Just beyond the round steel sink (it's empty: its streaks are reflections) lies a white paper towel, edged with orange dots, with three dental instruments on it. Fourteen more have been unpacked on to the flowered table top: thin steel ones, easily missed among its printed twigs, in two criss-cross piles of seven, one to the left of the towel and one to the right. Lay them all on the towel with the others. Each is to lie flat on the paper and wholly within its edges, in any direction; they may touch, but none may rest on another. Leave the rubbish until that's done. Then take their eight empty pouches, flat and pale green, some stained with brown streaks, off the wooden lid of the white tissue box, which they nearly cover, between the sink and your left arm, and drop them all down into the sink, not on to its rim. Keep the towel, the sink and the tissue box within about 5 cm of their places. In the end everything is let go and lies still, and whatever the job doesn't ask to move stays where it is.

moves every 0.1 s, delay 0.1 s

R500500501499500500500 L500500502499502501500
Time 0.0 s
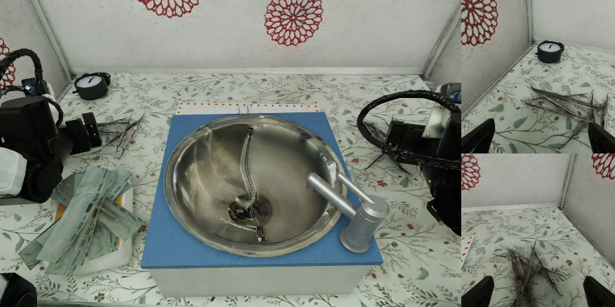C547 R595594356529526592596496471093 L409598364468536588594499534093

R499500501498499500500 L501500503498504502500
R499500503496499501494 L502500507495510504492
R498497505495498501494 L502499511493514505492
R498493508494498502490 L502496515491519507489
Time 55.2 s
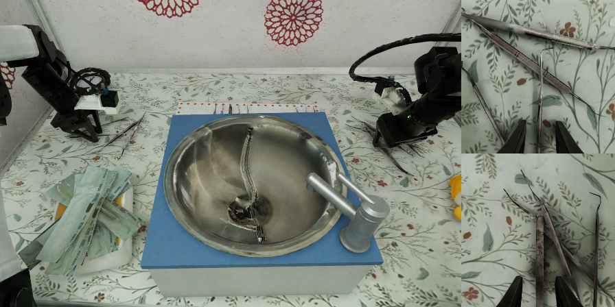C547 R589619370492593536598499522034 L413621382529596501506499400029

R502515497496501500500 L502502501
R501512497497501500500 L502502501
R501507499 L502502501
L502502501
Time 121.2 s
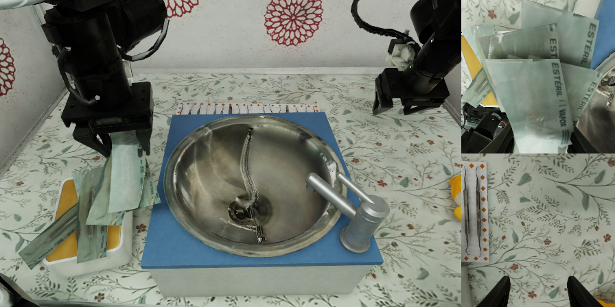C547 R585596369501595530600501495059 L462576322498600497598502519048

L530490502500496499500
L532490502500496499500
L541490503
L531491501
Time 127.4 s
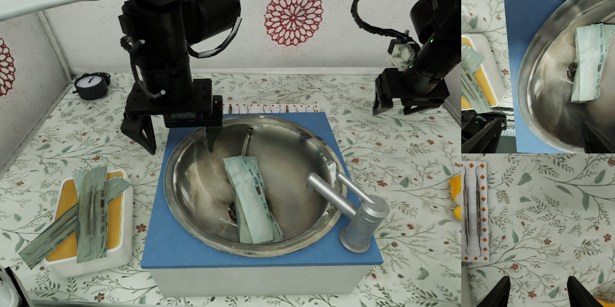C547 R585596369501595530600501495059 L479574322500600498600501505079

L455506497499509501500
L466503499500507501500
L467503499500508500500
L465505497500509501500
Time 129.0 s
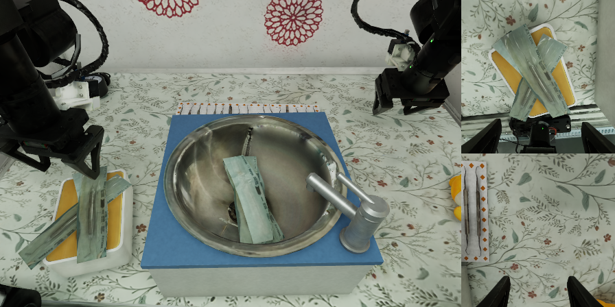C547 R585596369501595530600501495059 L437582317498600496598501480080

L495525506
L496518506
L497515507
L497514505
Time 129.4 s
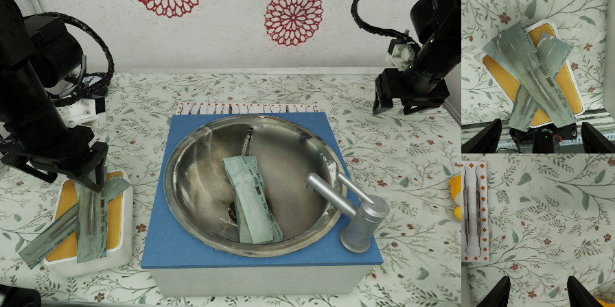C547 R585596369501595530600501495059 L436588317498600496597501477080

L497514504
L497514503
L497513503
L497513503
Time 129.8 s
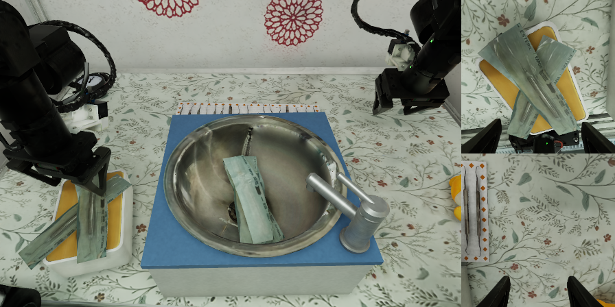C547 R585596369501595530600501495059 L436591318499600497597501477080

L497511503
L497508503
L497506502
L497505501
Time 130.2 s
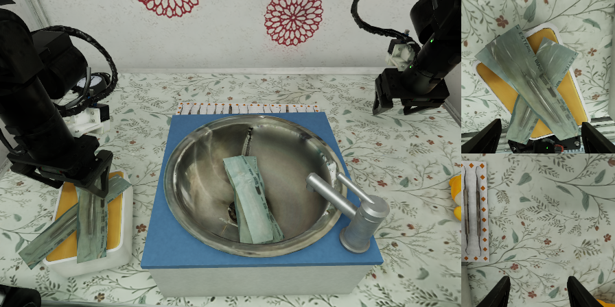C547 R585596369501595530600501495059 L436593318499600498597501477080

L497506501
L497506500
L498504500
L499503501
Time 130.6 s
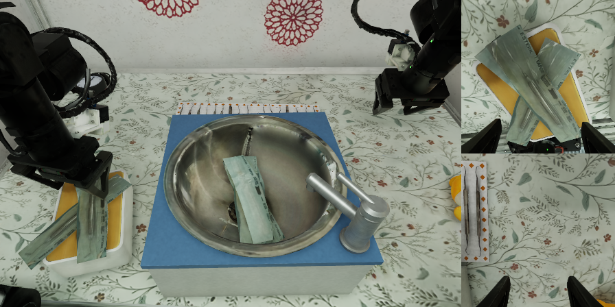C547 R585596369501595530600501495059 L436594318499600498597501478080

hold
hold
hold
hold
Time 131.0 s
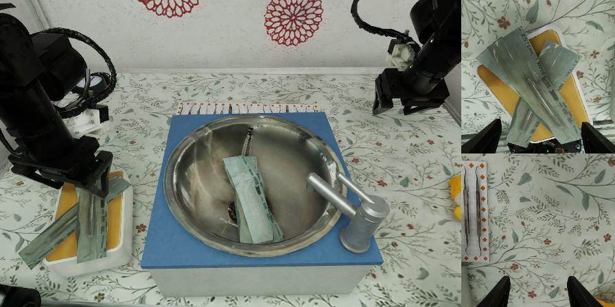C547 R585596369501595530600501495059 L436594319499600498598501478080

hold
hold
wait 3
L500505500
L500510500
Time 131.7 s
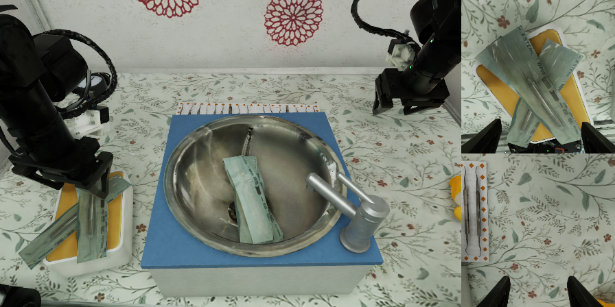C547 R585596369501595530600501495059 L436594319499600497598501478080

L500516501
L500517502
L500514504
L500512505
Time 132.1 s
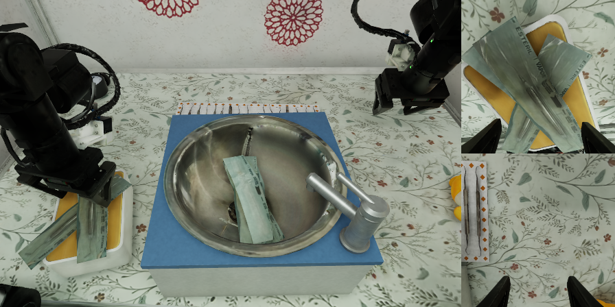C547 R585596369501595530600501495059 L435599317498600495598501478080

L500510505
L501510504
L501508504
L501508504
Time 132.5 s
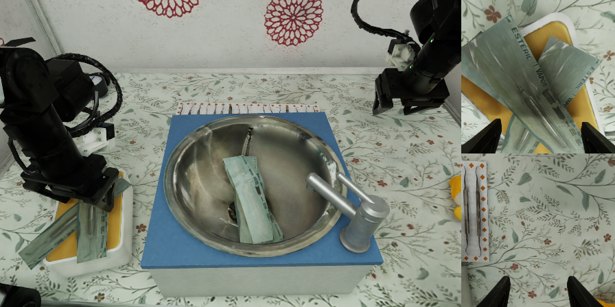C547 R585596369501595530600501495059 L435603318498600496598501478080

L501508504
L500507503
L500504503
L501502503
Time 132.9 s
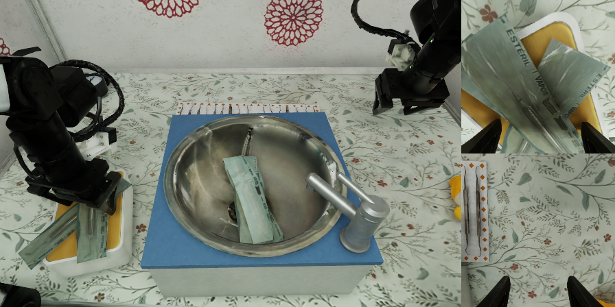C547 R585596369501595530600501495059 L435606318498600496598501478080

L501500502
hold
hold
hold
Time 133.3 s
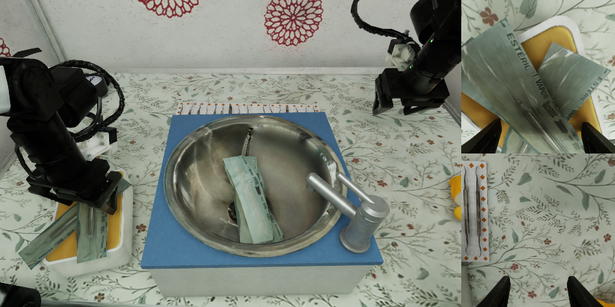C547 R585596369501595530600501495059 L435606319499600497598501478080

L500500501500501500460
L500500500500501500460
L500500500500500500460
L500500500500500500460
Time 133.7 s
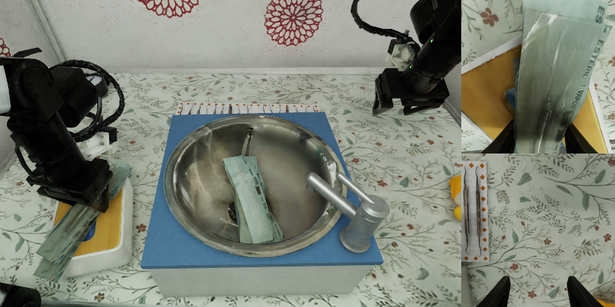C547 R585596369501595530600501495059 L435606319498600497598501478047

L500500500500500500460
L500500500500500500460
hold
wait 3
L500492500500500500505
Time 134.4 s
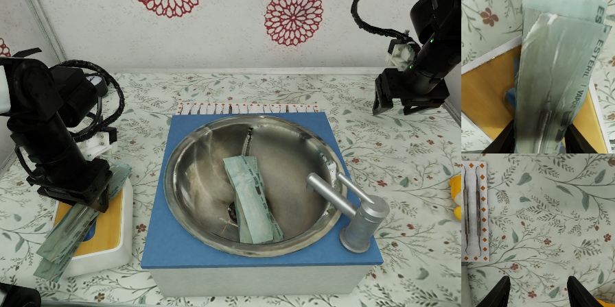C547 R585596369501595530600501495059 L435606319498600497598501478046

L500485500
L501467501
L501450503
L505435502
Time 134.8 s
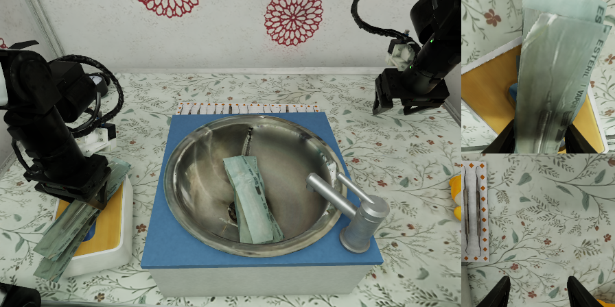C547 R585596369501595530600501495059 L436602319498600497598501478046

L508430497500499500500
L519439492498496500500
L530450490496493500500
L538470490494490501500
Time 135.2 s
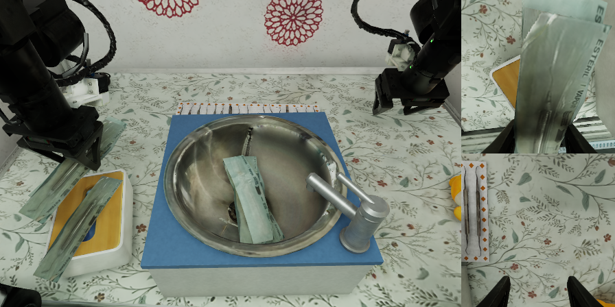C547 R585596369501595530600501495059 L440581323500600503597501478046

L540482493494487501500
L540487496495486501500
L527490498497487500500
L529490501499487500500
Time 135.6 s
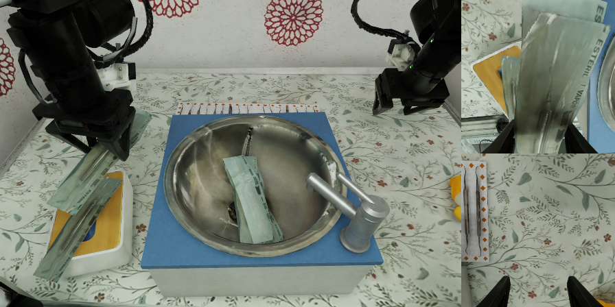C547 R585596369501595530600501495059 L454576322498600498598501482046

L533492501499487500500
L543492503500487500500
L532494502500489499500
L531495502500488499500
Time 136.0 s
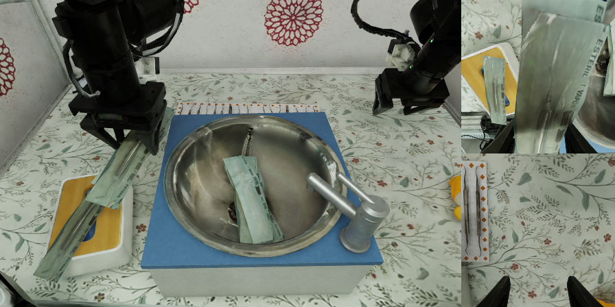C547 R585596369501595530600501495059 L465575322498600498599502490046

L533494503500488499500
L543494506500488499500
L533496503499490500500
L532497502500489499500
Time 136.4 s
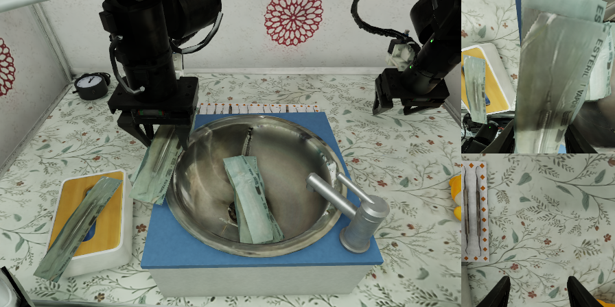C547 R585596369501595530600501495059 L476574324499600498600501498046

L533497501500489499500
L542497502501489498500
L533498501500491498500
L531501501500490499500
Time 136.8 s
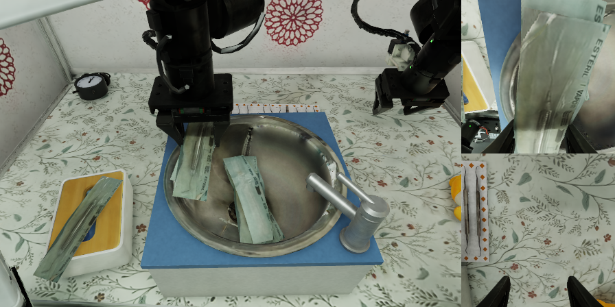C547 R585596369501595530600501495059 L488575325500600499600500505046

L534502503500490498500
L542504504500490498500
L540515502498491500500
L534523501497491503500
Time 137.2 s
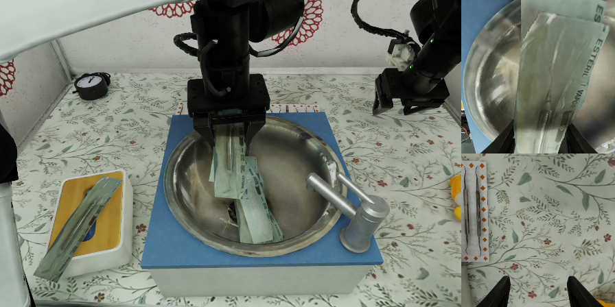C547 R585596369501595530600501495059 L499577326501600500599499512046

L521518500497492503500
L513519500498494501500
L506518500500496499500
L504520499500497499500
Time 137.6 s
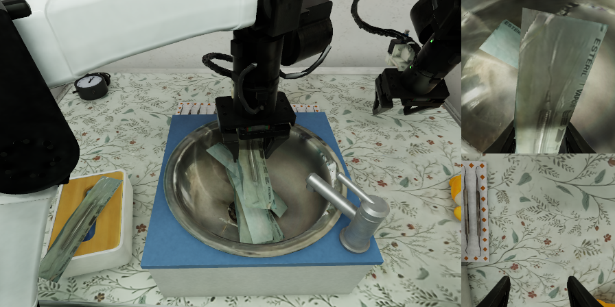C547 R585596369501595530600501495059 L506585326497600497598503517045

L504518499501497498500
L507510501502498497500
L506506500502498496500
L506502500502499496500
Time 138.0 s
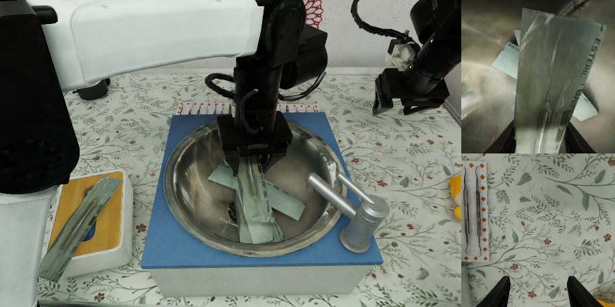C547 R585596369501595530600501495059 L506593326496600495598505519045

L504503498502499497500
L504500498502499497500
L503499498502499497500
L503498498502499497500
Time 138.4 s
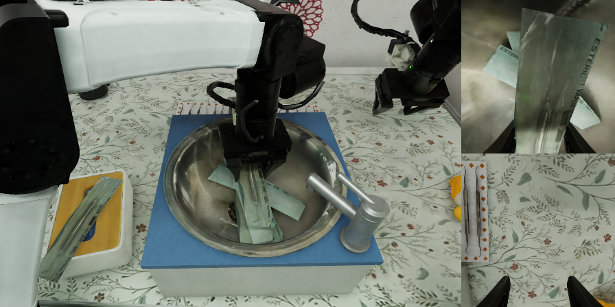C547 R585596369501595530600501495059 L506597326496600496598504519045

L503495498502499497500
L503492498502499497500
L503490498502499497500
L502489497
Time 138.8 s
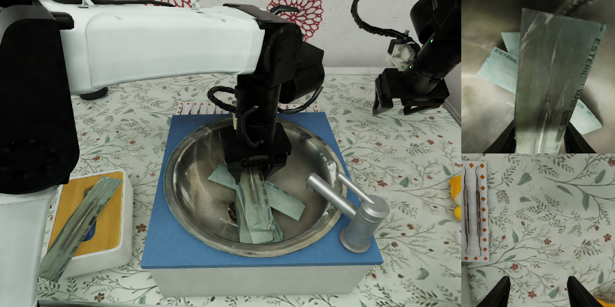C547 R585596369501595530600501495059 L507599327497600496598504519045

L501489496
L501489496
L501491497
L501495498
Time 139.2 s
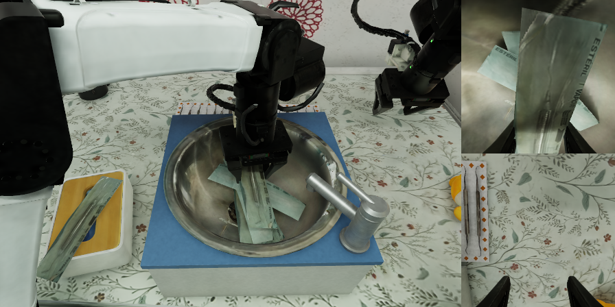C547 R585596369501595530600501495059 L507597326499600497598502519045

hold
hold
hold
hold
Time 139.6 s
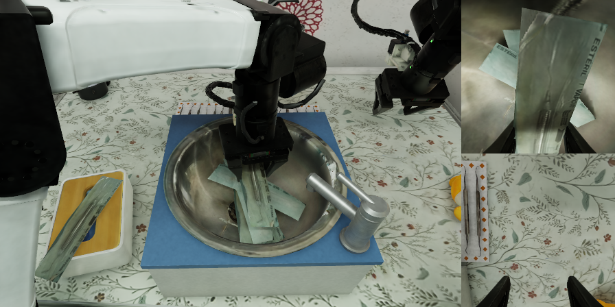C547 R585596369501595530600501495059 L507596326500600498598501520045

L499501499499500501529
L499501499499500501529
L500501500499500501517
hold
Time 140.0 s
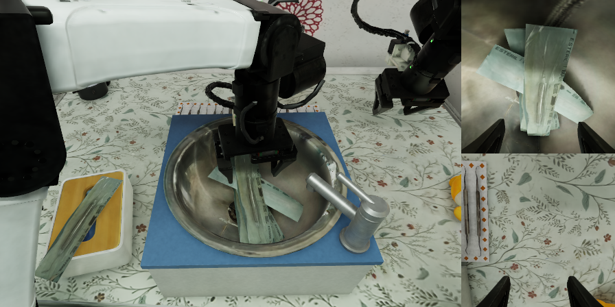C547 R585596369501595530600501495059 L507596326499600497598501520073

hold
L502501501
L501494501
L501488501
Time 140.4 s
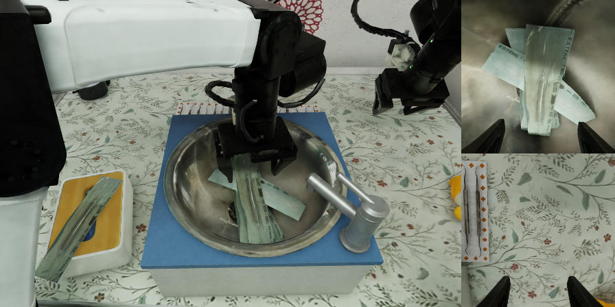C547 R585596369501595530600501495059 L507595326499600497598501520073

L498472500
L495461498
L481461495499503502500
L469467492498505503500
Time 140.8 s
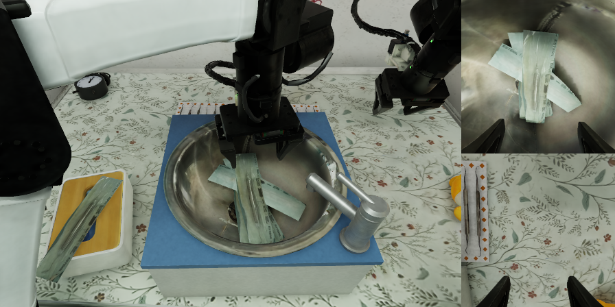C547 R585596369501595530600501495059 L508585327502600499598498520073

L455480488497507504500
L448481489498508502500
L445483490499509501500
L462488494500508500500
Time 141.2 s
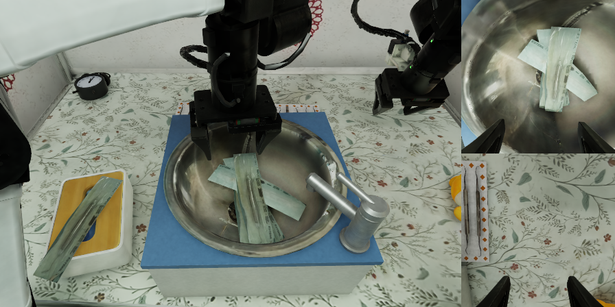C547 R585596369501595530600501495059 L497579324499600497599502516073

L465493494501509500500
L463498494500510500500
L455499493501511500500
L465495498502509498500
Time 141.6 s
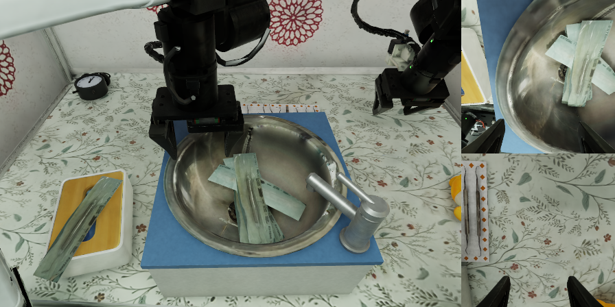C547 R585596369501595530600501495059 L485577322497600495600504509073

L467495498503510498500
L464498498503510498500
L456501495502510499500
L466499497502509499500
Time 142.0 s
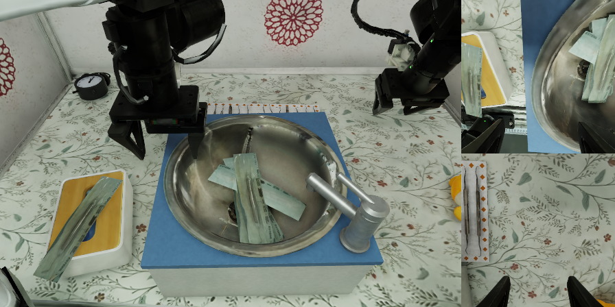C547 R585596369501595530600501495059 L473576320497600495600503503073

L467498497503510498500
L464501496502511499500
L455504494501511500500
L466501496502509499500
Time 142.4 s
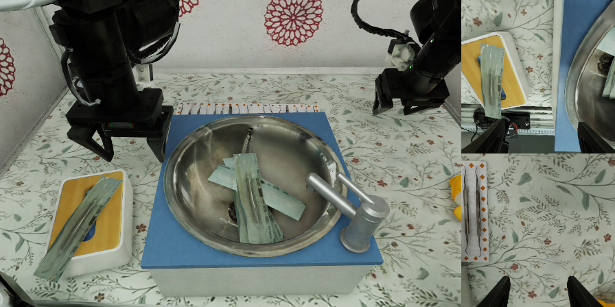C547 R585596369501595530600501495059 L461576319498600496600502497073

L467502495502511499500
L463505494501511500500
L455507493501511500500
L467505494502510500500
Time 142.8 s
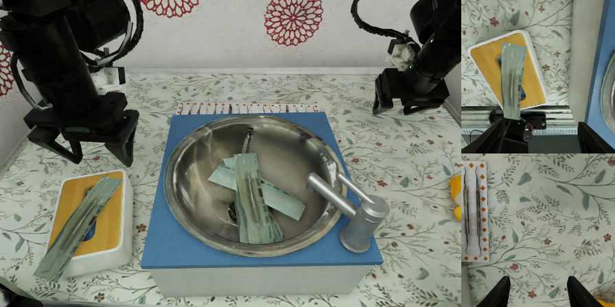C547 R585596369501595530600501495059 L449576318499600496600501492073

L470511494502511500500
L470517495502512500500
L473517497502509500500
L482520501503508500500
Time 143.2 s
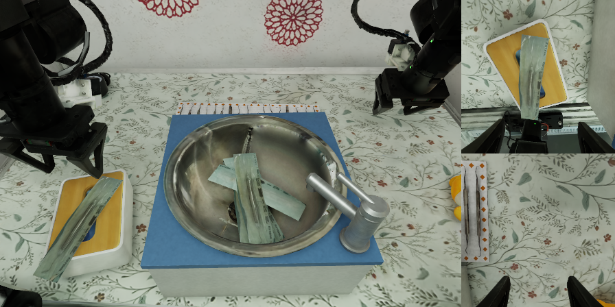C547 R585596369501595530600501495059 L438579315499600494599501487073

L491522504504507500500
L494525504504506500500
L494522506504504500500
L495516507505503500500
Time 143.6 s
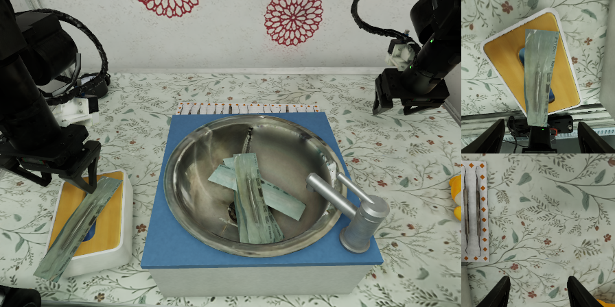C547 R585596369501595530600501495059 L436586314498600493598500482073

L496513507505502500500
L496512506505502500500
L496512504504501500500
L496511504504501500500
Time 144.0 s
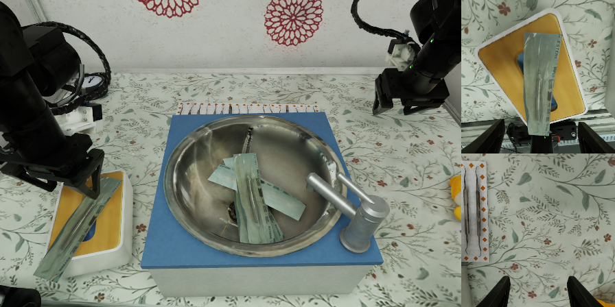C547 R585596369501595530600501495059 L435590315499600494598500480073

L497511504504501500500
L497511504504501500500
L497508504503501501500
L497505504503501501500
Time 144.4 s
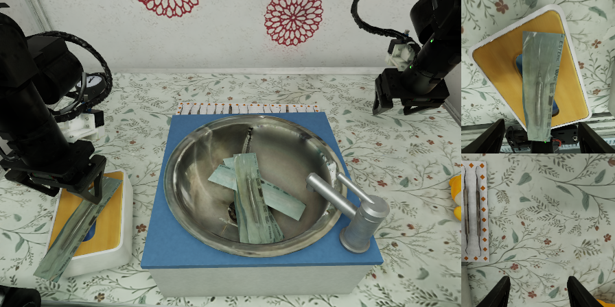C547 R585596369501595530600501495059 L435593315499600494598500480073

L497503503503501501500
L497503502
L497503502
L497503502
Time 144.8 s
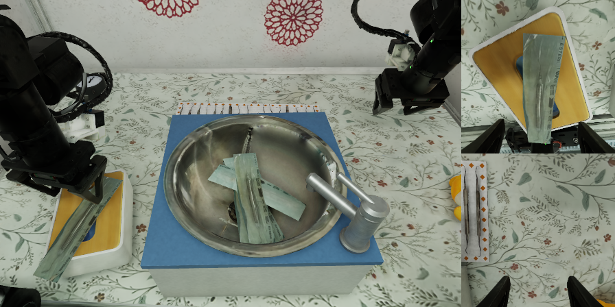C547 R585596369501595530600501495059 L435594315499600495598500480073

L497503501
L498501501
hold
hold
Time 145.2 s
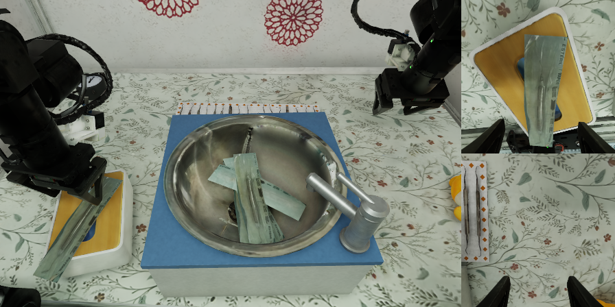C547 R585596369501595530600501495059 L435594315498600497598501479073

hold
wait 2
L500505500
L499511500
L499517500
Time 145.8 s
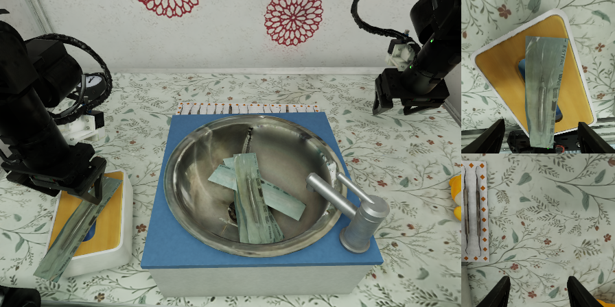C547 R585596369501595530600501495059 L434595316498600497598501479073

L500519502
L501515503
L501513505
L501512505
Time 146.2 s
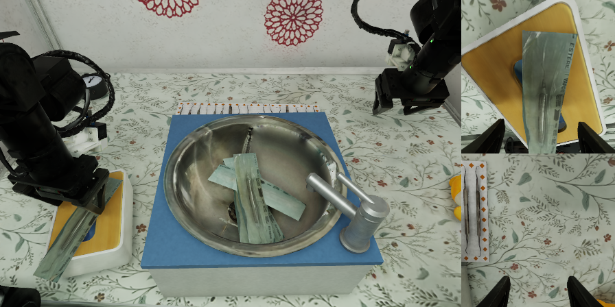C547 R585596369501595530600501495059 L434600315498600496598501480073

L501512504
L500511503
L500511502
L500511502
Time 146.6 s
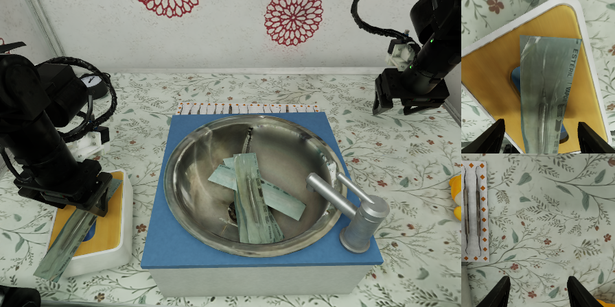C547 R585596369501595530600501495059 L434603315498600498598501480073

L501510501
L501507502
L501505502
L501503501
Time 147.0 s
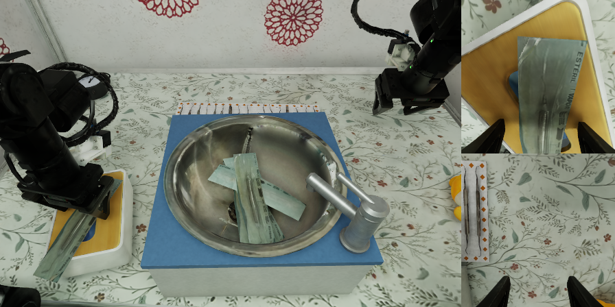C547 R585596369501595530600501495059 L434605316498600498598501480073

L500503500
L500503499
L500503499
L500502499
